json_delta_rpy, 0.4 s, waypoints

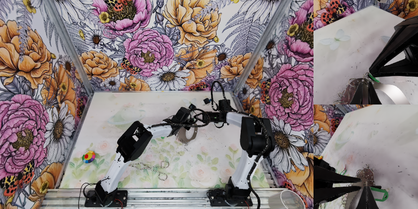R 432 -194 91, 35 81 -47, 53 -58 -62, 1. L 424 -156 86, 60 -60 -53, -70 -71 0, 9. Camera -138 58 886, 65 0 -76, 0 -100 0

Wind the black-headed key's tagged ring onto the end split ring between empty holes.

{"right": {"position": {"x": -2.2, "y": 2.2, "z": 4.1}, "rotation": {"roll": -5.9, "pitch": -6.5, "yaw": 0.8}, "grip": 0.00}, "left": {"position": {"x": -1.7, "y": 1.6, "z": -7.3}, "rotation": {"roll": -4.1, "pitch": -4.2, "yaw": -0.3}}}
